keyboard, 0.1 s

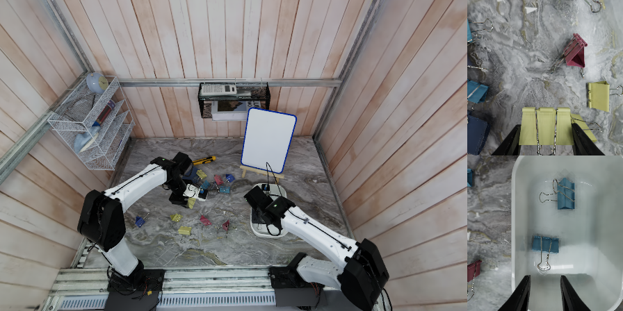R 122 790 327, 2 93 38, 100 0 -5, 36. L -193 795 393, 23 97 -6, -24 -1 -97, 49. Camera 895, 0 78 63, 100 0 0

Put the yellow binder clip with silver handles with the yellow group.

L> r1 x43
